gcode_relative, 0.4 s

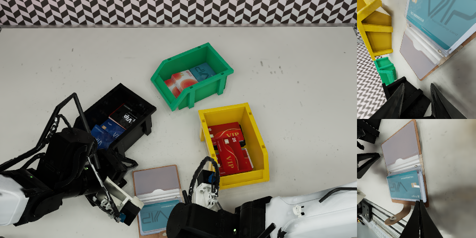R 102 -11 18, 38 42 -83, 3 -90 -44, 0. L 219 112 36, 46 -57 -68, -44 52 -73, 50. Camera -122 -3 715, 58 0 -81, 0 -100 0

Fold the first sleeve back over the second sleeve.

T1 G91 G1 X0.0 Y0.2 Z-0.4
T2 G91 G1 X0.1 Y-0.2 Z-0.2 A-0.2 B-0.1 C0.0 S50.3
